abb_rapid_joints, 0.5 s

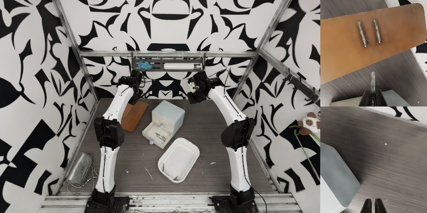R joints 18 130 141 -72 -1 0, 515 -145 215, 46 14 -88, 30 -95 0, 3. L joints -14 131 142 -73 -13 -67, 524 220 212, 47 12 -87, 76 -55 33, 4. Camera -120 75 820, 69 -2 -72, -1 -100 2
T_ROB_R: MoveAbsJ [17.9,130.2,141.2,-71.8,-0.6,-0.1], vmax, fine, tool0;
T_ROB_R: g_MoveTo 3.1;
T_ROB_L: MoveAbsJ [-13.7,130.8,141.8,-73.4,-12.9,-67.5], vmax, fine, tool0;
T_ROB_L: g_MoveTo 3.5;

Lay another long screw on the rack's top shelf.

T_ROB_R: MoveAbsJ [17.9,130.3,141.2,-71.8,-0.6,-0.1], vmax, fine, tool0;
T_ROB_R: g_MoveTo 3.0;
T_ROB_L: MoveAbsJ [-8.2,133.3,137.8,-70.7,-16.7,-77.3], vmax, fine, tool0;
T_ROB_L: g_MoveTo 0.0;
